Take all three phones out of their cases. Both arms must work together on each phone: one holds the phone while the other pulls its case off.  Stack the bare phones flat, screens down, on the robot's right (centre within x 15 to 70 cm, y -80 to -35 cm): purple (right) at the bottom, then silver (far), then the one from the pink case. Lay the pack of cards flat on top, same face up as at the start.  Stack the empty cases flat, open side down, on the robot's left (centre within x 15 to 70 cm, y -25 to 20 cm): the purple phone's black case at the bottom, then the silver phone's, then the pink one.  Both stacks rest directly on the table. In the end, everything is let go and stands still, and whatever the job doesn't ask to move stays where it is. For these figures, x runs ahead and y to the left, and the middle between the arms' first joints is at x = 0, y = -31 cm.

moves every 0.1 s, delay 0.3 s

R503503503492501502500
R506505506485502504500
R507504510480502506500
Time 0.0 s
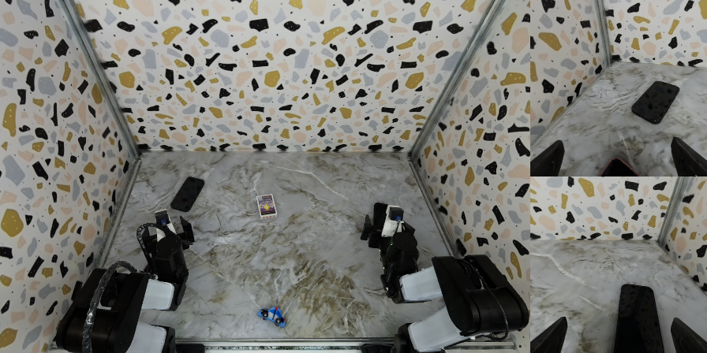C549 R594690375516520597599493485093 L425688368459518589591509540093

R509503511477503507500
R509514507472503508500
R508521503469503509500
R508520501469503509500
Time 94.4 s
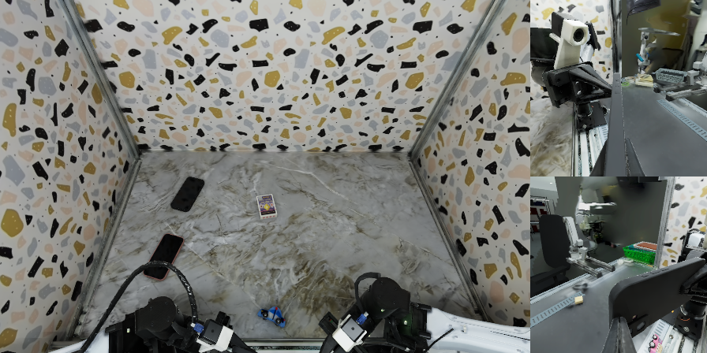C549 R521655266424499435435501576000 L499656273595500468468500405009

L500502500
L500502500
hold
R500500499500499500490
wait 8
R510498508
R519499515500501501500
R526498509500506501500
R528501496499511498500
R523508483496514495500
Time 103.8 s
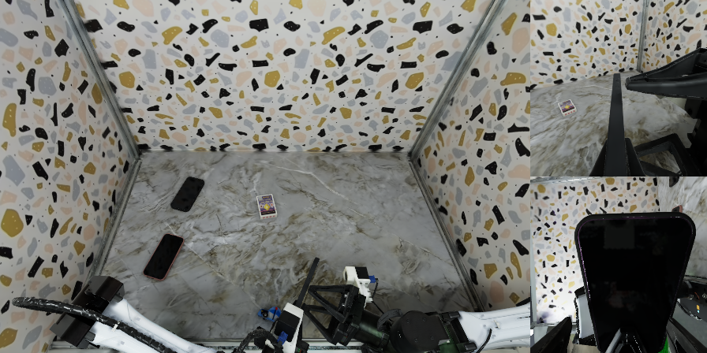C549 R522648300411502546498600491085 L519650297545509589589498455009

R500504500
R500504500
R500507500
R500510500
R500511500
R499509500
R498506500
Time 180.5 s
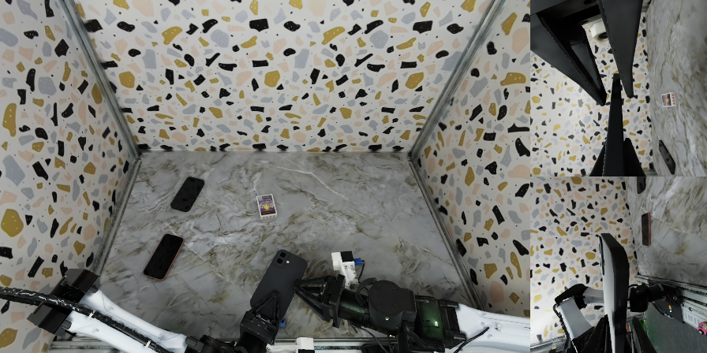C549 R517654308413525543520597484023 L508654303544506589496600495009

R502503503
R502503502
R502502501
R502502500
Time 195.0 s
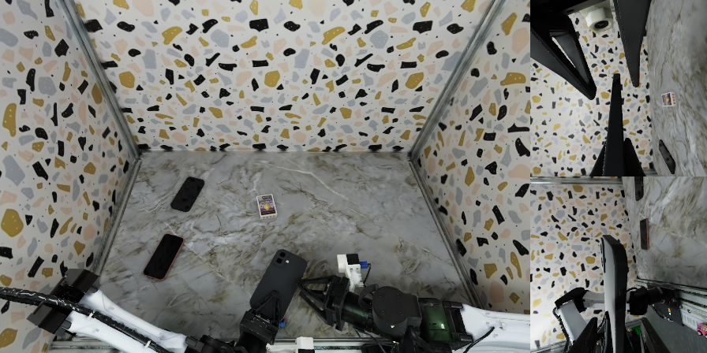C549 R520653307415526546521596483042 L507654303544506590497600495009

R508498500502503504510 L506496497489498478492
R506502500502502504500 L506496496489498477492
R504506500502502504500 L505497496489498477492
R504505499502502505500 L506496496489498477492
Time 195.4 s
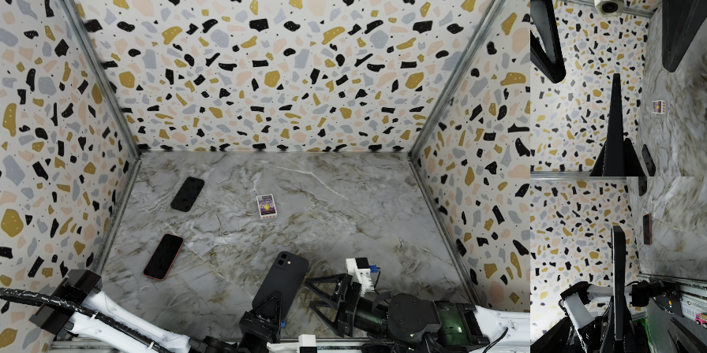C549 R524650303413523545518597484089 L509654303544506590515598486009

R504501499503502507500 L505495497489498477492
R504499499503502508500 L505495497489498477492
R504499500503502508500 L505496496489498478492
R503498500503502507500 L506496496489498478492
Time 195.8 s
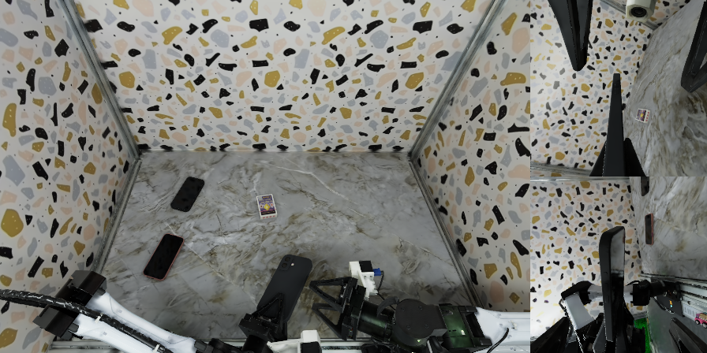C549 R526652302413520545515598485090 L511654302544507590538589475009

R503498500503502507500 L506496496489498478492
R503499499504502507500 L505497497489498478492
R504500499504502507500 L505497496490498478492
R504499499504502507500 L505497496490498479492
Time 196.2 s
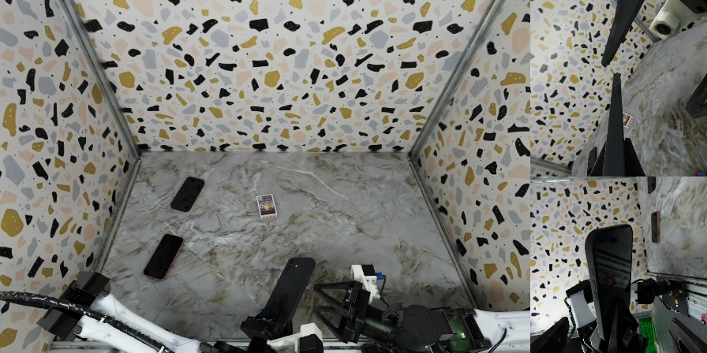C549 R527652301412514545509599487090 L513653301544507590559573465009

R504498500504502507500 L505496496490498479492
R504498500503502507500 L505495497490498479492
R504499499503501507500 L504496497490498479492
R504499499503501507500 L505497496490498479492
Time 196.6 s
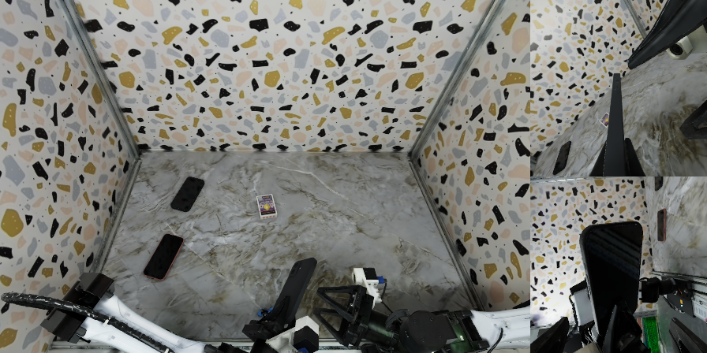C549 R528652300411508544504599489090 L515652300544508589574552459009

R500500501503501505500 L506496496490498479492
R495500504503502503500 L506496496490498479492
R491500506502502502500 L504496497491498481492
R489502506 L504497497492498483492
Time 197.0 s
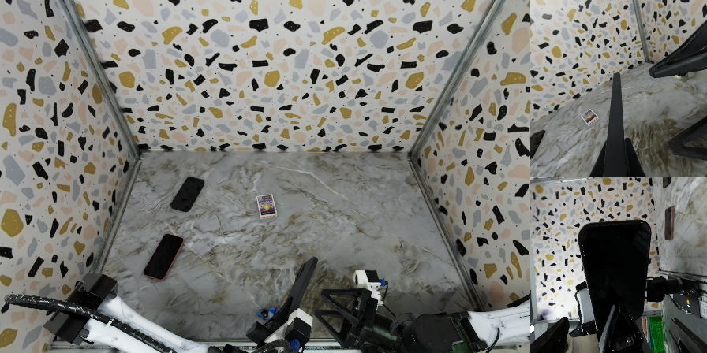C549 R529651299410502544498600490090 L516651299544508589585528455009

R490503505 L503497497493498486492
R490502502 L502498498496499492492
R490501501
R490502501
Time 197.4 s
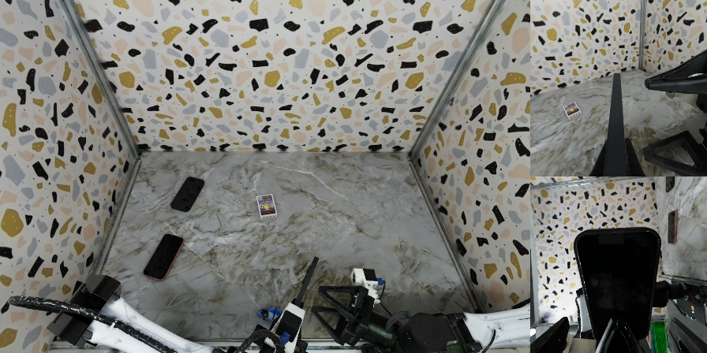C549 R527651301412501547496600491090 L518651298545509589589502455009

R493502501 L498499500502499503492
R496501500 L498499500503499504492
L498499500503500504492
R499501499 L498499500503500503492
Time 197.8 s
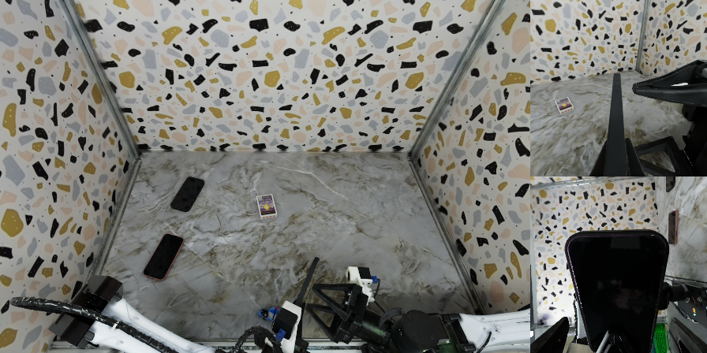C549 R524651302412501547496600491090 L519650298545509589589494455009

R499502500 L498499501502499502492
R499502500 L498499501
L498499501
L499498501
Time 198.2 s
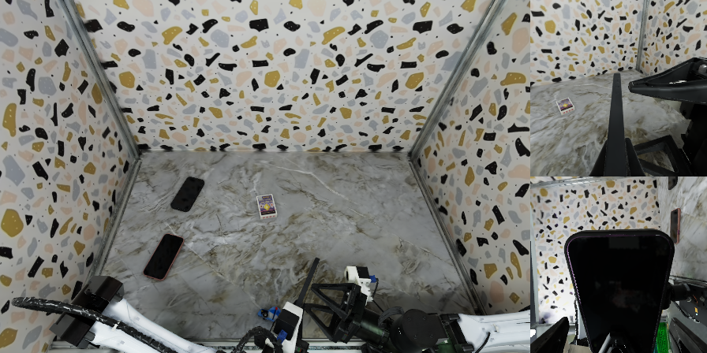C549 R524651302411500546495600491090 L519650297545509589589496455009

L500497500
L500497500
L500497500
hold
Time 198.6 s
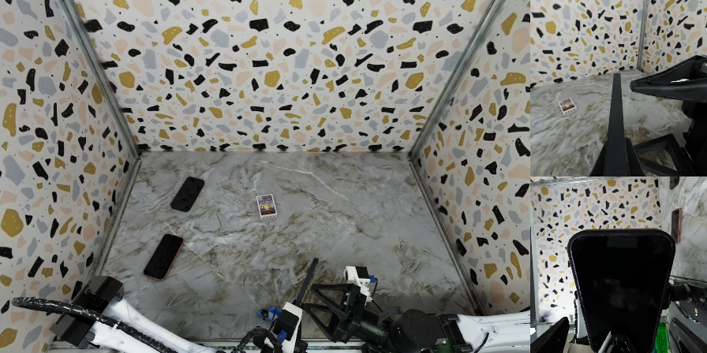C549 R524651302411499546495600492090 L518651297545510589589498455009

hold
hold
hold
hold
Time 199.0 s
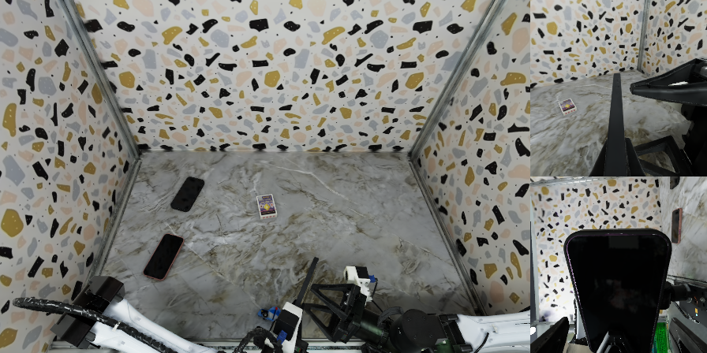C549 R524651302411499546495600492090 L518650297544509589590497456009

R498501501
R496501502
R495501503
R494499502
R494497502
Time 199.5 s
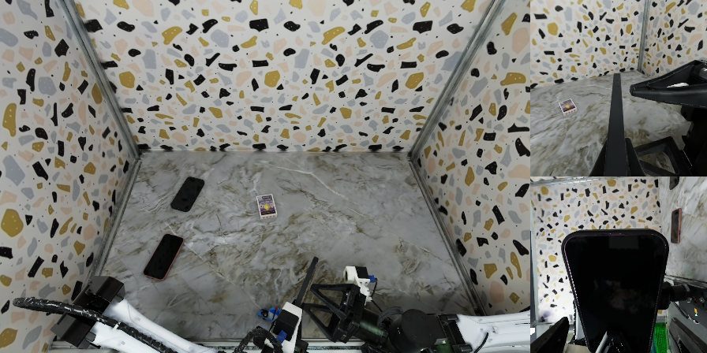C549 R523651302411500546496600493090 L518650297544509589590497456009

R494496501
R496495501
R498494499
R499494499
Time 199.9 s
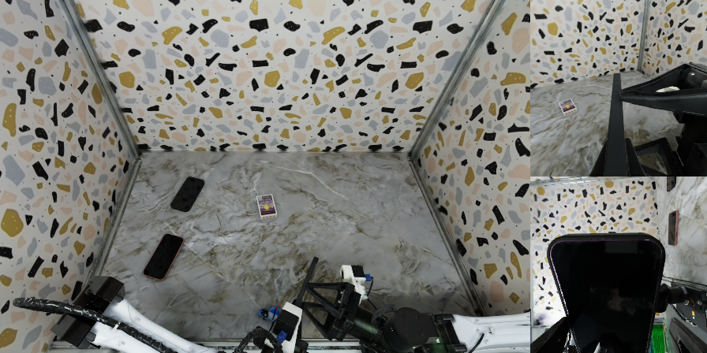C549 R521653303411501547497600493090 L518650297544509589590497456009

R500495499
R500495499
R500495499
R500495499
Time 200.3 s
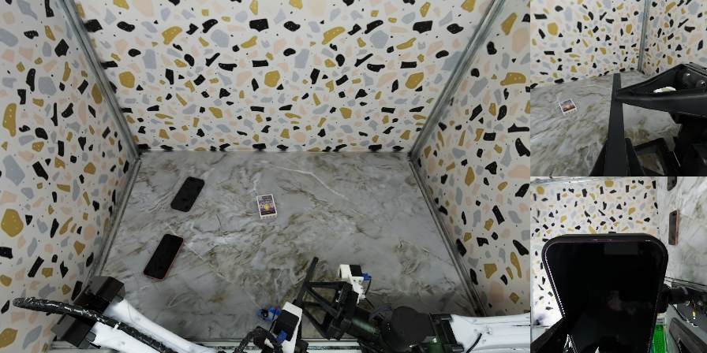C549 R521653303411501546497600492090 L518650297544509589590497456009

R500496500
R500497500
R500497500
R500497500
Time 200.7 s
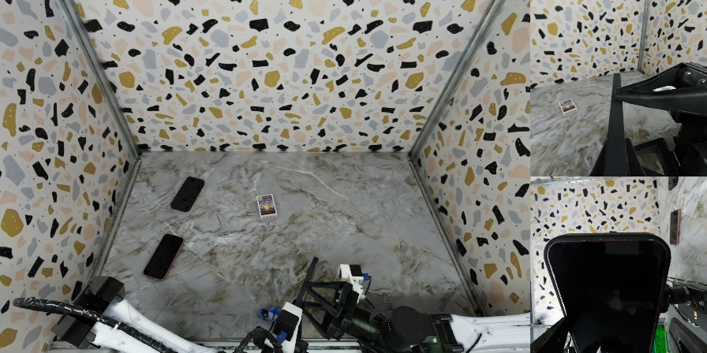C549 R521652303411500546496600492090 L518650297544509589590497456009

R501498500
R501498500
R501498500
R501498500
R500498500
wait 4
R500499500500500500468
R500498500500500500468
R500500500500500500482
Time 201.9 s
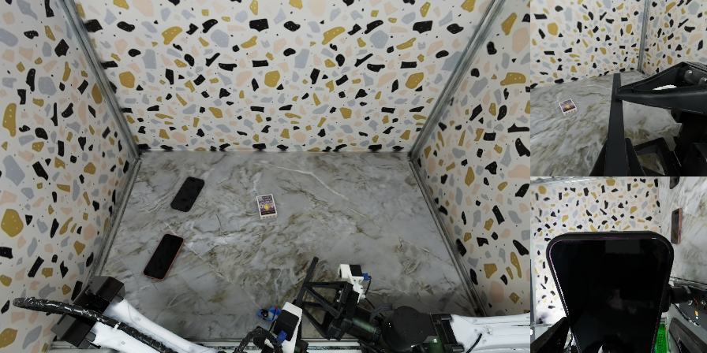C549 R521652303411500546496600492090 L518650297544509589590497456009

R500502500500500499485
R500502500500500499485
R500502500500500499485
hold
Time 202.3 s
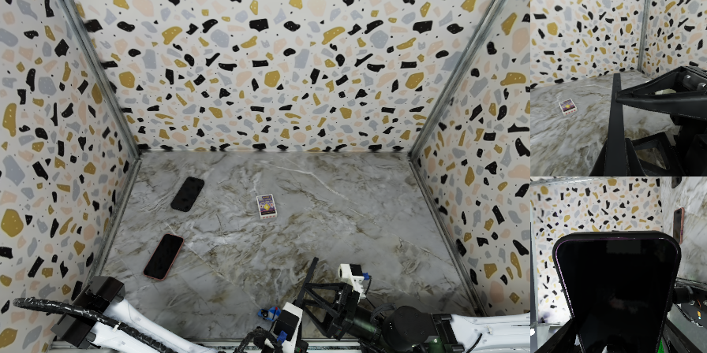C549 R521651303411499546495600493074 L518650297544509589590497456009

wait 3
L500500501500500500521
L500500501500500500521
L500501500500500500517
R500494500 L500504500
R500491500500500504490 L500505500499502503500
R500490500500499505490 L500505500499502503500
R500490500500499505490 L500505499499502503500
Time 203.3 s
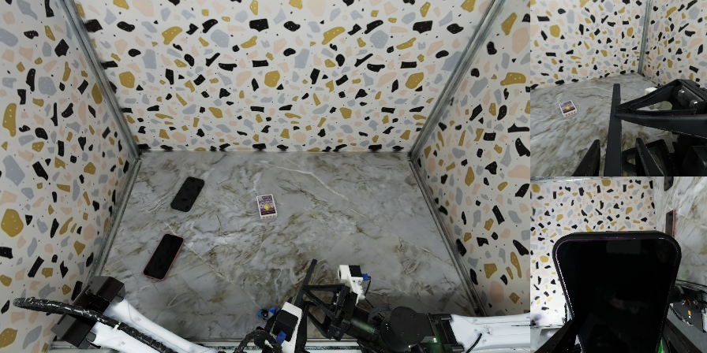C549 R521654303411503546500600493074 L518649298543507590590496457029

R500491500500500504490 L500507499499502503500
R500493500500500503490 L500508500499502503500
R500495500 L500507500
R500496500 L500505500
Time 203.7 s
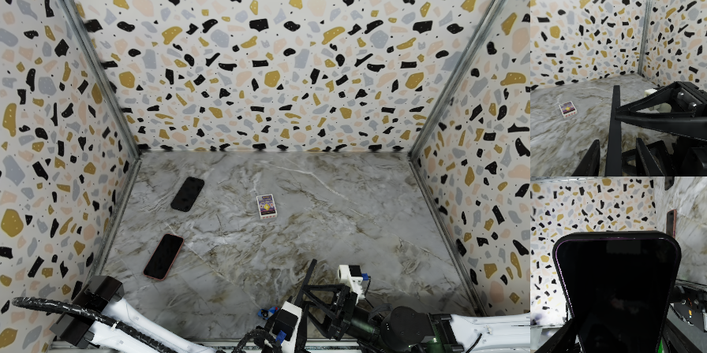C549 R521653303411502545499600493074 L518648298543507590590496457029

R500497501 L501502499
R500498501
R500499500
hold
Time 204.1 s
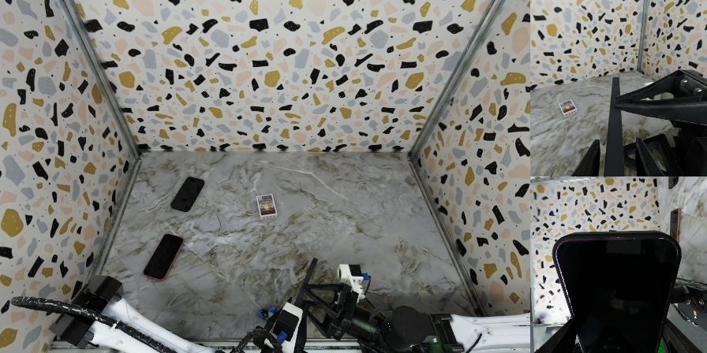C549 R520652303411500545496600493074 L518650297545509589589498455029

hold
hold
R504500506 L500501499500504499500
R507500513 L499502498500509499500
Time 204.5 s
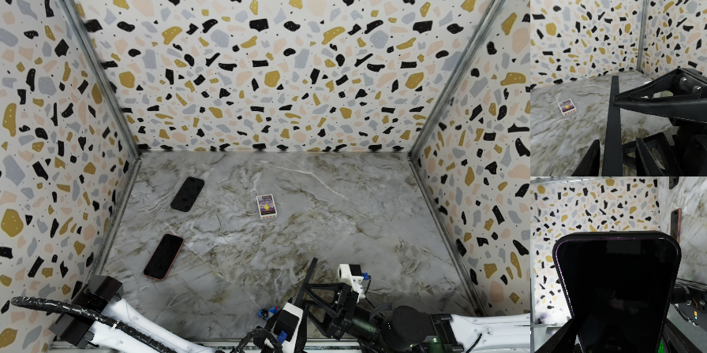C549 R521652303411500546496600493074 L518650297545509589589498455029

R508503516 L500501497500513498500
R507506513 L506494495499513496500
R503511506500496496490 L510491494499512496500
R500514500499495495490 L510492494499509497500
R500515499499496495490 L508494495500508497500
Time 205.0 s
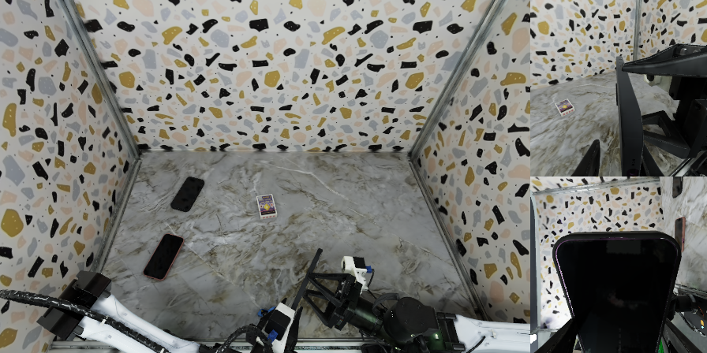C549 R523650309413497549493599493074 L516654298551509585586499449029

R500515501499496495490 L506496496500508497500
R502514505499498496490 L504498497499508498500
R503515506499498496490 L504496498499508497500
R502515503499497496490 L504496498499507497500
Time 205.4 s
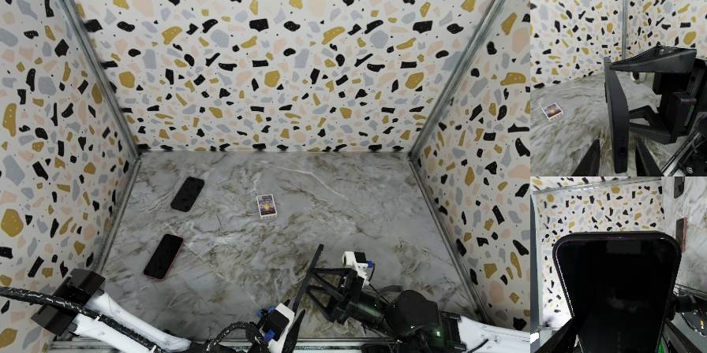C549 R524649310412497547493599493074 L517653296559508580581498441029

R501516500499497496490 L504498499499505498500
R499517498498497495490 L505497498499504498500
R498518497498498495490 L505497499499502498500
R498519499498499495490 L504497500499502498500
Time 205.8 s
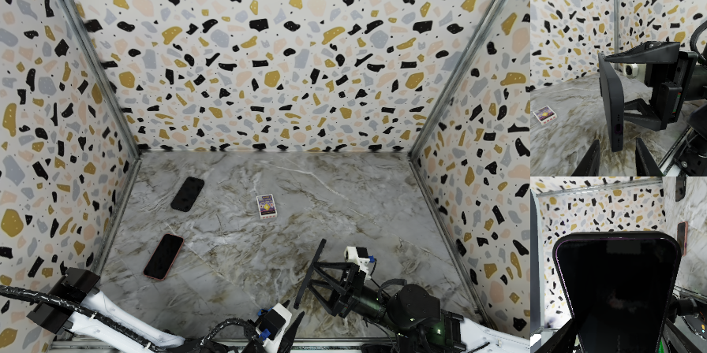C549 R525649313412496548492599494074 L517653296564508576577498436029

R499517499498499495490 L503497500
R499517499498499495490 L502498500
R499516499499499496490 L502498499
R499514500499500496490 L501499500
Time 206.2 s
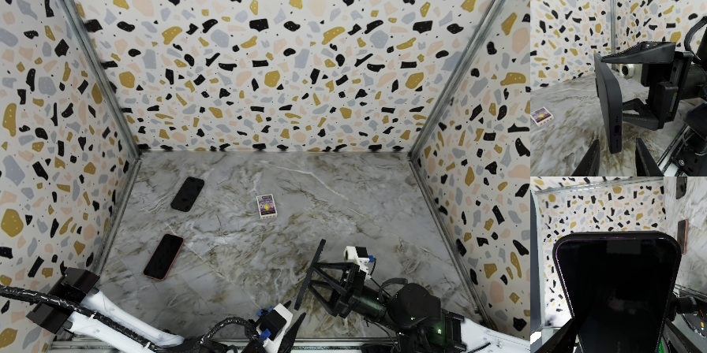C549 R525649313411496546492599493074 L518653296566507575575497434029

R500509500
hold
hold
hold
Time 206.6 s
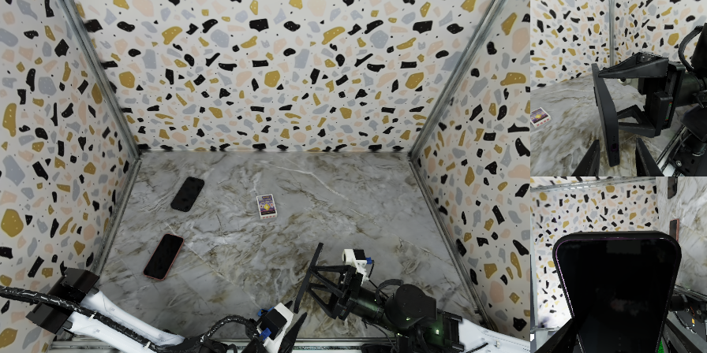C549 R525653313411500545496600492074 L518652295567507574575496433029

hold
L500500500500500500490
L500500500500500500489
L500500500500500500494
hold
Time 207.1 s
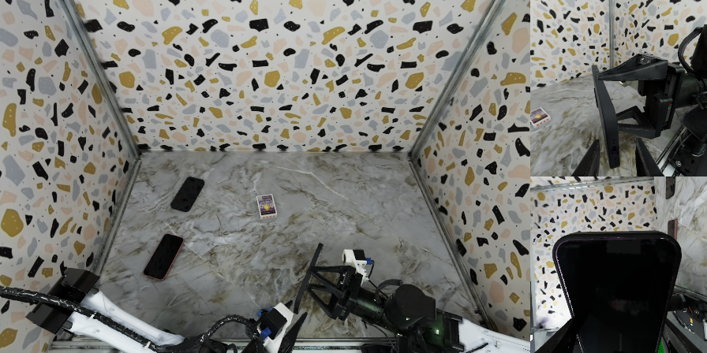C549 R525653313411501545497600492074 L518652296567507574575496433027

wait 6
L499500500
L497500500
L496500500
L495500500
L496501500
L497503500
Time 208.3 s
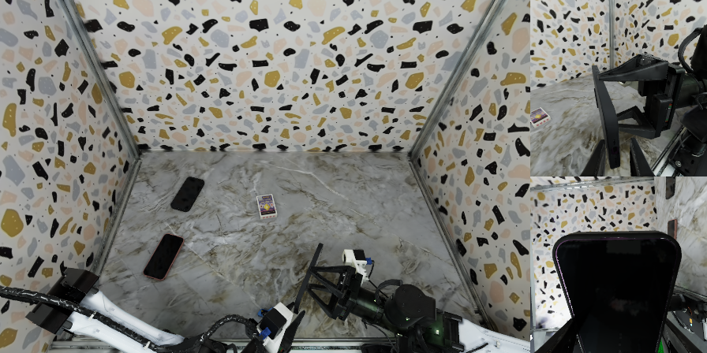C549 R525653313411501545497600492074 L518652296567507574574495433019

L498504499
L499504499
L499503499
L499503499
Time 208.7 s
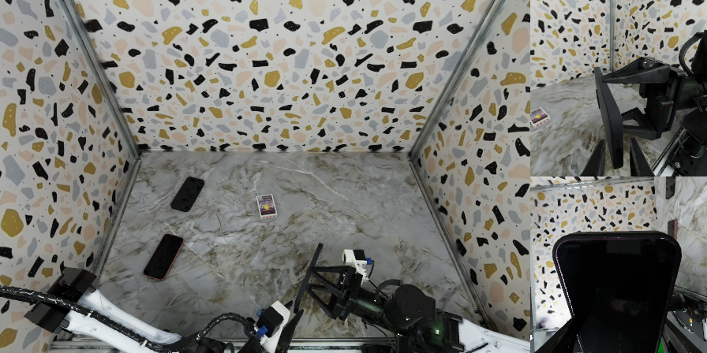C549 R525653313411501545497600492074 L517651296567507574574494433019

L499503500
L499503500
L499502500
hold
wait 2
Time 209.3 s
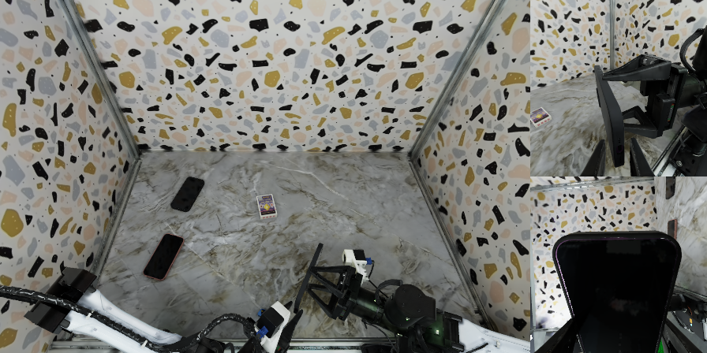C549 R525653313411501545497600492074 L517652296567507574575496433019

hold
L500499500499500499481
L500499500499500499481
L499499501500499499491
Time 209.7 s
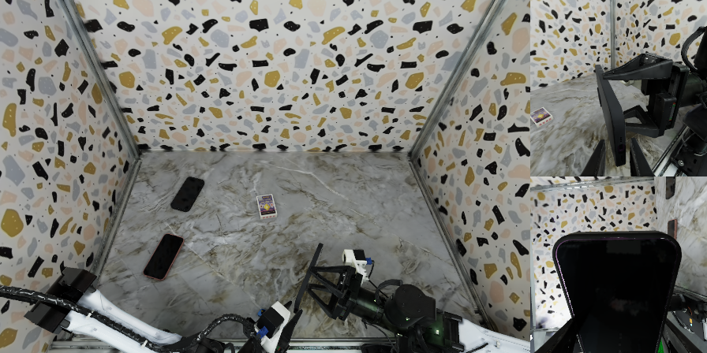C549 R525653313411501545497600492074 L517652296566507575575496434019

L499499501500499500492
L499499501500499500492
hold
hold
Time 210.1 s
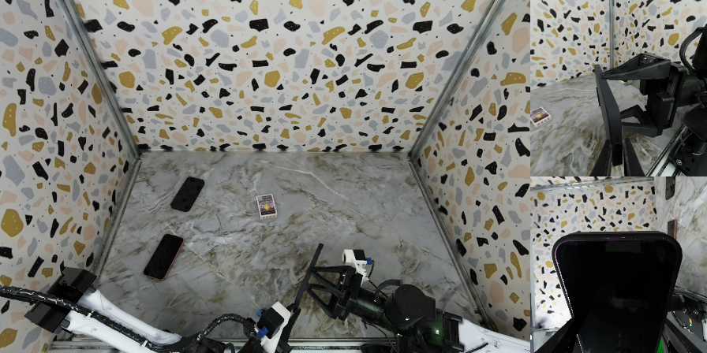C549 R525654313411501546497600492074 L517652296567507574574495433009

hold
hold
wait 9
L499499501501499500514
L499499501501499500510
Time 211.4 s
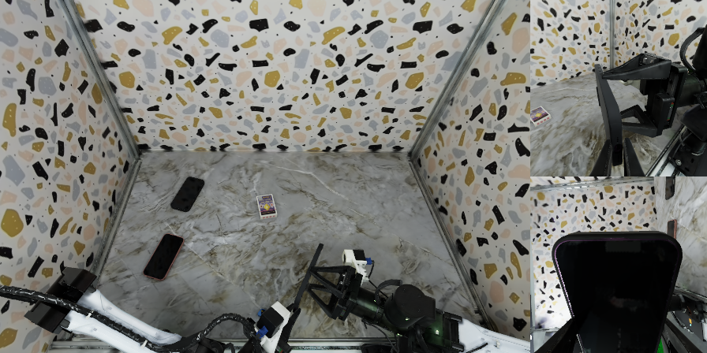C549 R525654313411501545497600492074 L517652296567508574574495433009

L500499501501499500507
L503500498
L503500498
L503500498
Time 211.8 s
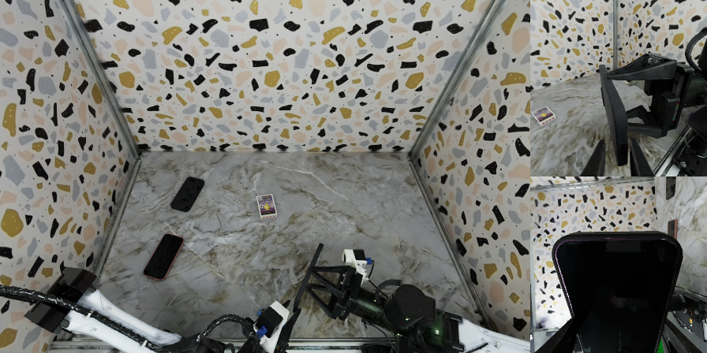C549 R525653313411501546497600492074 L516652297565507576576497435019

L503500498
L503500498
L503500498
L502501498
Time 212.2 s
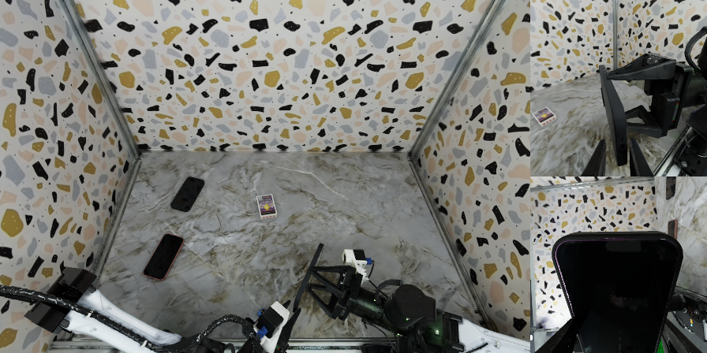C549 R525653313411501546497600492074 L516652297565507576576497435018

L502501498
L502501498
L502502498
L502502499
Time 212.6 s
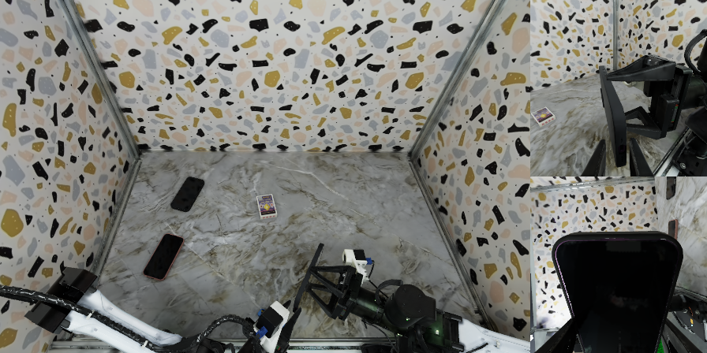C549 R525653313411501546497600492074 L516652296565506576576496435018

L501502499
hold
hold
hold
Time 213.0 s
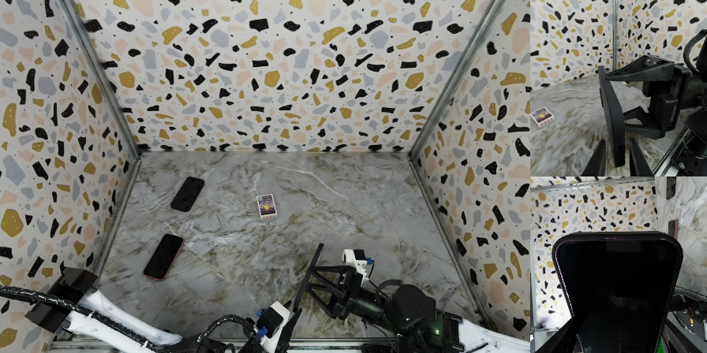C549 R525653313411501546497600492074 L517652296565507575576496435018

hold
L499501500
L498501499
hold
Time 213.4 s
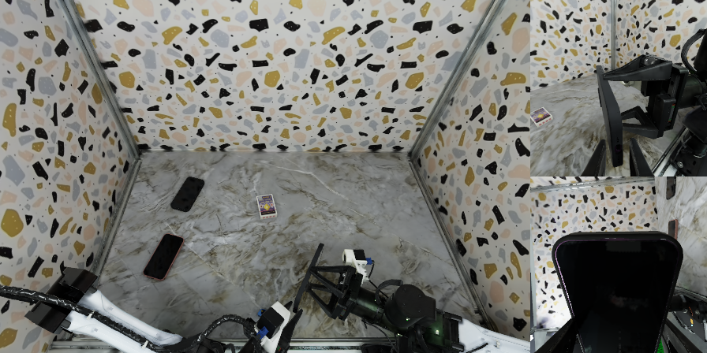C549 R525653313411500546497600492074 L517652296566507575575496434018

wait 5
L498500501
L499500501
L499500501
hold
hold
L500499500500500500481
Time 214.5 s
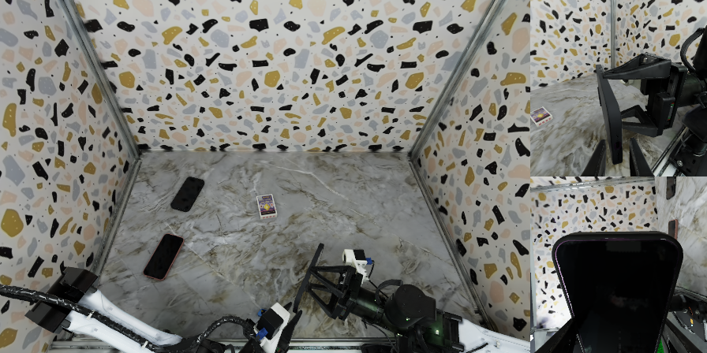C549 R525653313411500546497600492074 L517652296566507575575496434018

L500499500500500500481
L501499500499501500495
hold
L502499499
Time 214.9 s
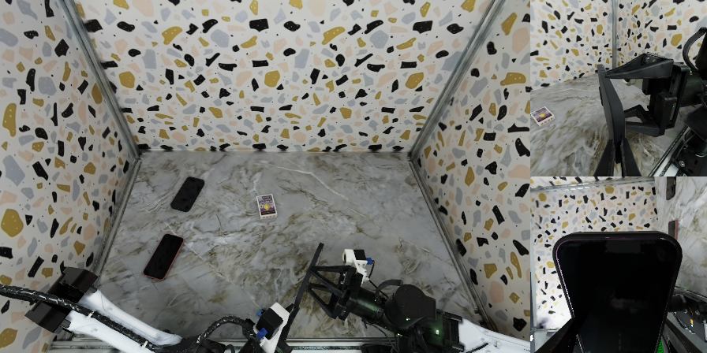C549 R525653313411500546496600492074 L516652296565507575576496435002

L502498499
L502498499
L501497500
L501497500
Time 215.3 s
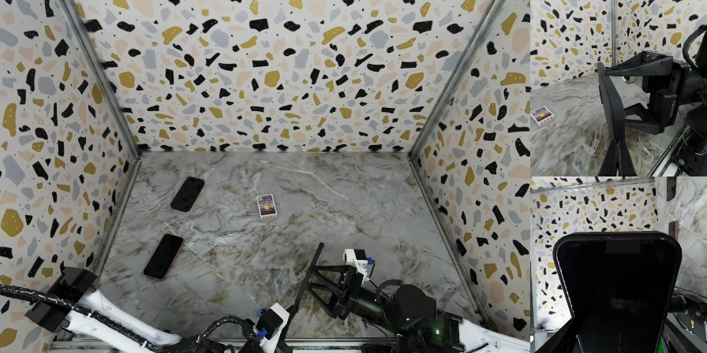C549 R525653313411500546496600492074 L516653296566507575575497434000

L500497500
L500497500
L500497500
L500497500
